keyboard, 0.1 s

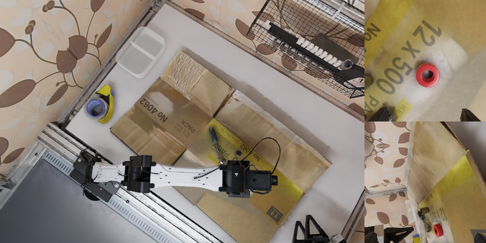R 396 935 -143, -3 34 94, 1 94 -34, 92. L 196 946 -3, 27 96 0, -4 1 -100, 65. Camera 1065, -1 98 21, 100 1 0

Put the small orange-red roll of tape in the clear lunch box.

L> x1
